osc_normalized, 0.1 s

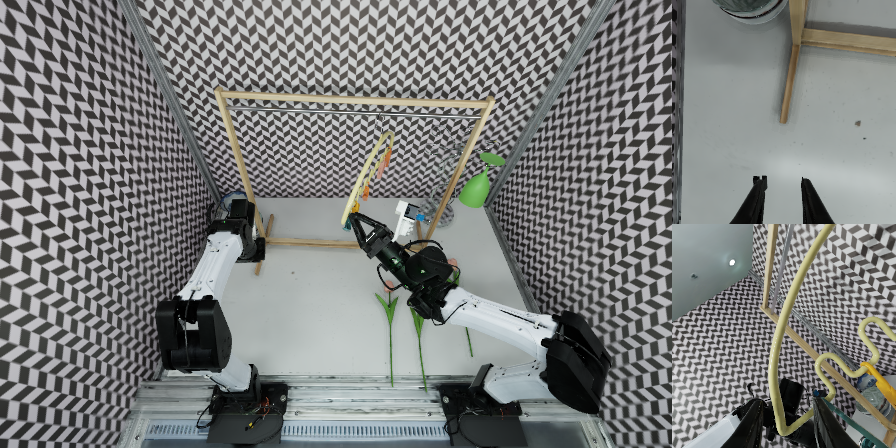R 305 29 406, 65 68 34, 64 -25 -72, 36. L 356 336 163, 32 14 -94, 11 -99 -11, 28. Camera -108 72 902, 62 0 -78, 0 -100 0

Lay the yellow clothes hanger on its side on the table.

[0.014, 0.022, 0.010, -0.003, 0.000, 0.009, 0.23, 0.000, 0.000, 0.000, 0.000, 0.000, 0.000, 0.42]
